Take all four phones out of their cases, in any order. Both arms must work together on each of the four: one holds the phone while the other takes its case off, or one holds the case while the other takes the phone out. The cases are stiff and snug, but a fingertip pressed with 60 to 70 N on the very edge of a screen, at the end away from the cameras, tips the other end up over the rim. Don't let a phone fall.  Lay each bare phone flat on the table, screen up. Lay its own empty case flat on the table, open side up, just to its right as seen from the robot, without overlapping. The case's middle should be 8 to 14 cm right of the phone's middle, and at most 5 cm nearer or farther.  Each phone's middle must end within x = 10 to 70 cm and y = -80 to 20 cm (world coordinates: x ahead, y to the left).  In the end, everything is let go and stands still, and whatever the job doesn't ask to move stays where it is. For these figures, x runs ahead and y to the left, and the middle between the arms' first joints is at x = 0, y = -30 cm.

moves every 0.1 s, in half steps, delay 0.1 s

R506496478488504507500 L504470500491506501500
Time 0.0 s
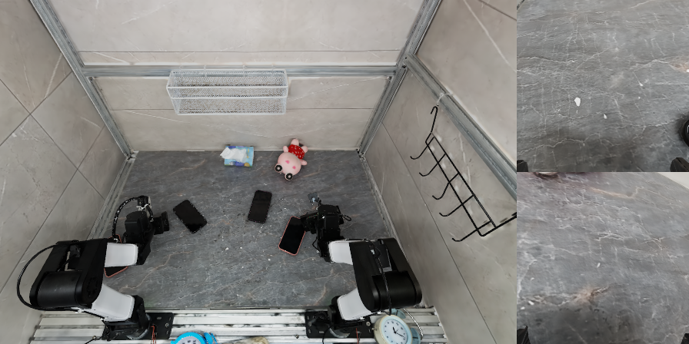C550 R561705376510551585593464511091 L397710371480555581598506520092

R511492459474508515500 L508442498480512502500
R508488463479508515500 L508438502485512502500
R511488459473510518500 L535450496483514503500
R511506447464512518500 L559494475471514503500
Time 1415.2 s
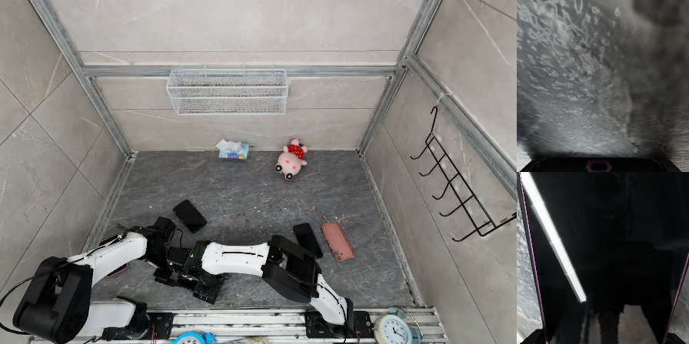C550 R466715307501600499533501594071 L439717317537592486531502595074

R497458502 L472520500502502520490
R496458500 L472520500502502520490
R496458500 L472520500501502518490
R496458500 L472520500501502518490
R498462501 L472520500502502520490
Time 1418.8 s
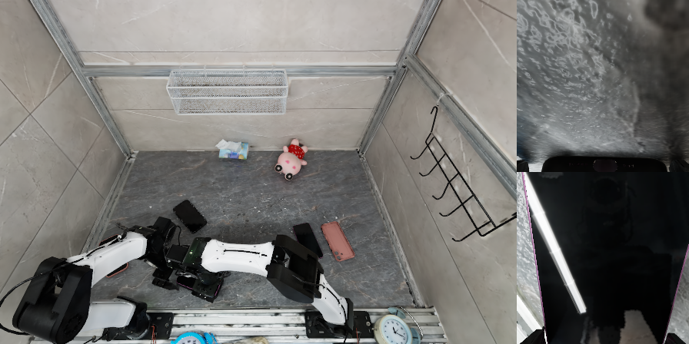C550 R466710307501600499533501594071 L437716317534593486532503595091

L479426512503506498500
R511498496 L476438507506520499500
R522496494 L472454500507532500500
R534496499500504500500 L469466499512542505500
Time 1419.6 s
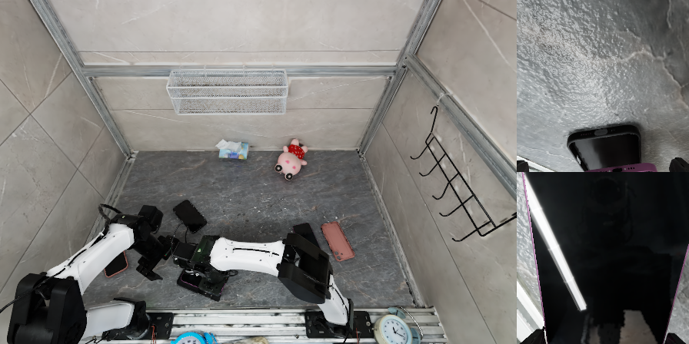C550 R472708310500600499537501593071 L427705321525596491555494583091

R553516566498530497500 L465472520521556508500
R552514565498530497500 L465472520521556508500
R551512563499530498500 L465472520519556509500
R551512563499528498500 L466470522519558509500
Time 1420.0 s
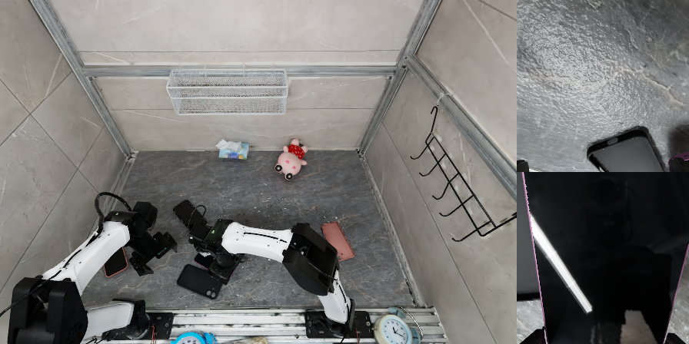C550 R478708321500600499550501587071 L422703324518598494572491569091

R553514564498528497500 L465470523520558511500
R553514566498530497500 L466470525519558512500
R554516568498532497500 L466470525519558512500
R540516544498522497500 L477474520514544508500
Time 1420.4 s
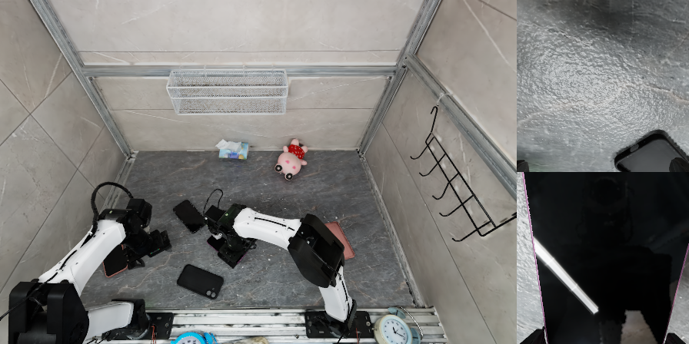C550 R485708333499600500563501578071 L416701326511599497588492548091

R540518544498522497500 L475476521514544508500
R541518550498524497500 L474474522513546511500
R534518538497520495500 L480476521513538506500
R538520549497524495500 L477472525514540508500
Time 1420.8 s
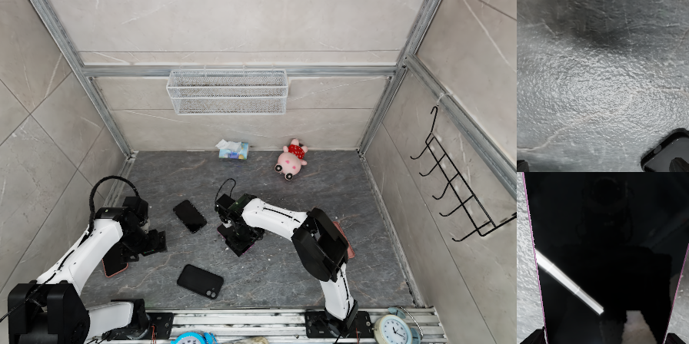C550 R491708341499600500572501570071 L412699328505600500596496529091

R541520557495526496500 L473472525513544511500
R531524542495520496500 L477474525514536508500
R539532547493524492500 L487478521512526505500
R544536551490526492500 L497482515510516501500
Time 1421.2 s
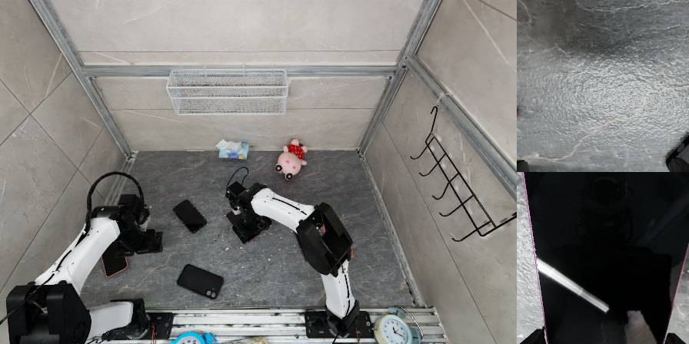C550 R497706352497600502581501559071 L407698329499600502599501511091

R534536538490520492500 L501482513509510499500
R541534546491522493500 L502482515508506498500
R546534547491526493500 L504482514508504498500
R533532536491520493500 L503486512508502498500
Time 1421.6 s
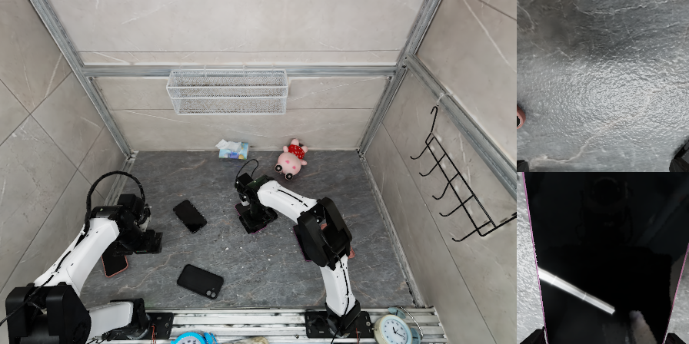C550 R501707359497600502586501551071 L407697330498600503600501508091

R540534544491524493500 L504490507
R541536543489524493500 L502496503
R534536534489520493500
R534538531489520493500
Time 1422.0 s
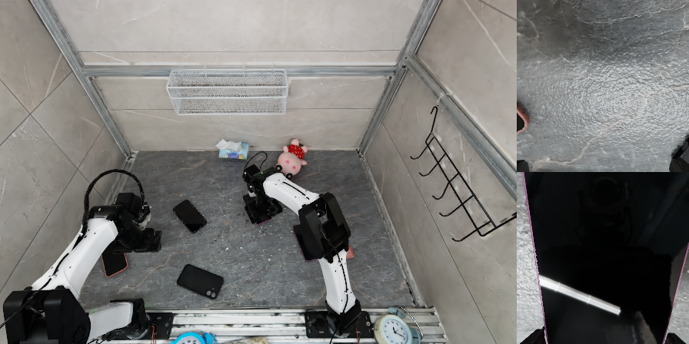C550 R506707369497600503591501541071 L407696331498600506600501507091

R532540523489518493500 L504500502
R528540521490516494500
R526542517490514494500
R524542514490512494500
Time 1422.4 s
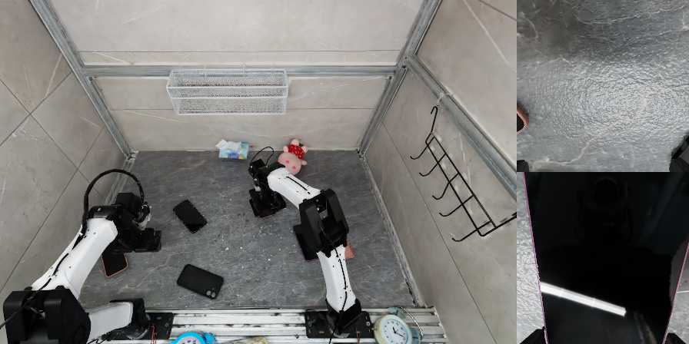C550 R510708374498600503594501533071 L407696331499600506600501507091

R520540511490510494500
R517540509490510494500
R513538502490508494500
R512542497490506494500
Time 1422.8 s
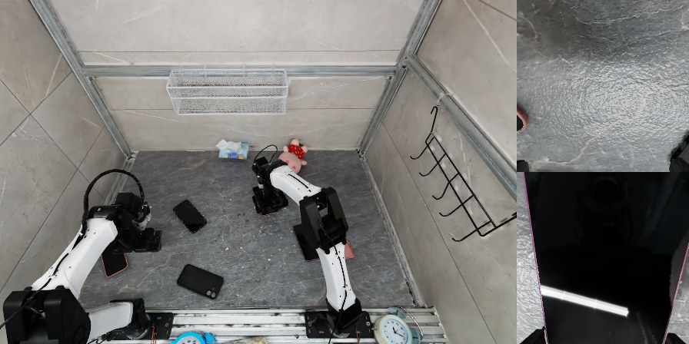C550 R512709378498600503596501529071 L407696331499600506600500507091

R511544496490506494500
R511548496490504494500
R511552496490504494500
R509550495490504494500
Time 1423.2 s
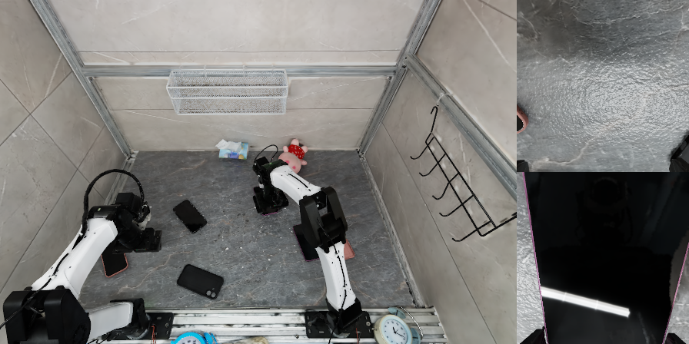C550 R512710378498600503596501528071 L407696331499600506600500507091

R509546495493504495500
R508542493493504495500
R508540493493502495500
R508540490490502494500
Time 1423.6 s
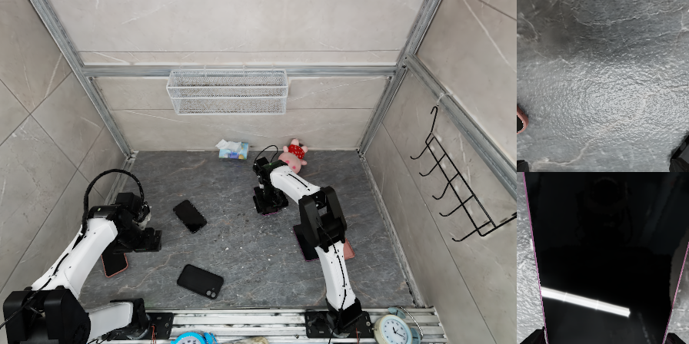C550 R512711379498600503596501527071 L407696331499600506600500507091

R510540489490502494500
R510538489491502496500
R508526493494502497500
R504512495
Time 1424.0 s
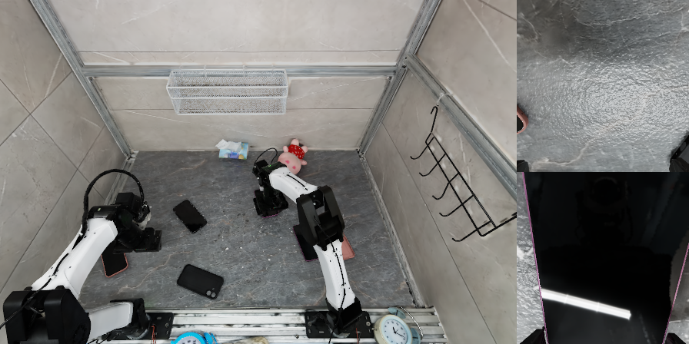C550 R513715378499600500596501527071 L407696331499600506600500507091

R506508494
R505506493
R505506493
R503506494
R503506494
R502504496
R502502496
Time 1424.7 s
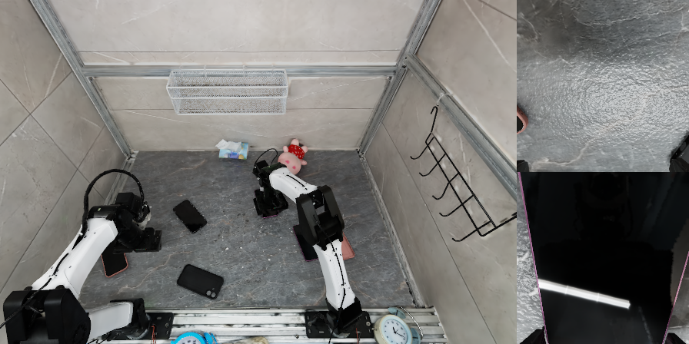C550 R513716378499600500597501526071 L407696331499600506600500507091

R502502496
R502502496
R502502496
R502502496
R502502496
R502502496
R502502496
R502502496
hold
R501502497499500498515
R501502497499500498515
R500500500500500500511
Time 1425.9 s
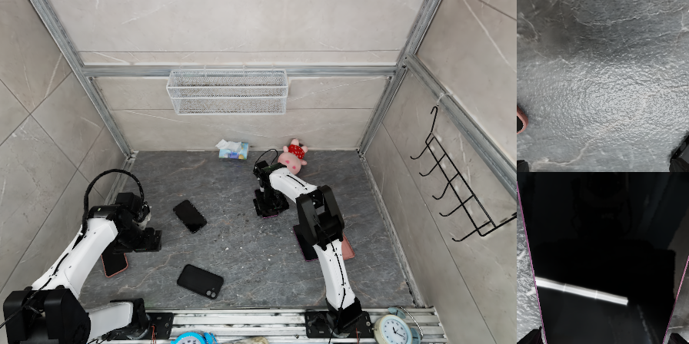C550 R514717377500600498597500526084 L407696331499600506600500507091

R496492509
R494490510
R494490510
R492460507505498501500
R489430504505496501500
